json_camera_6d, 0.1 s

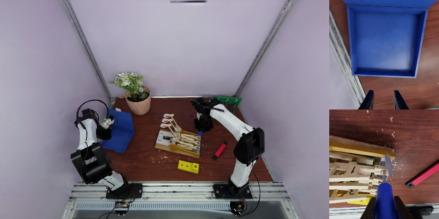R 229 139 834, 3 65 76, 100 -1 -3, 23. L -360 173 829, 7 48 87, 95 22 -20, 24. Camera 884, -1 -64 -77
{"right": {"position": [0.229, 0.139, 0.834], "rotation": [0.010, -0.758, 0.652, 0.999, -0.013, -0.031], "gripper": 0.023}, "left": {"position": [-0.360, 0.173, 0.829], "rotation": [0.290, -0.847, 0.447, 0.955, 0.222, -0.199], "gripper": 0.024}}

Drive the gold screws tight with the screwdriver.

{"right": {"position": [0.229, 0.140, 0.832], "rotation": [0.098, -0.755, 0.648, 0.995, 0.055, -0.087], "gripper": 0.012}, "left": {"position": [-0.360, 0.173, 0.829], "rotation": [0.290, -0.846, 0.447, 0.955, 0.221, -0.200], "gripper": 0.024}}
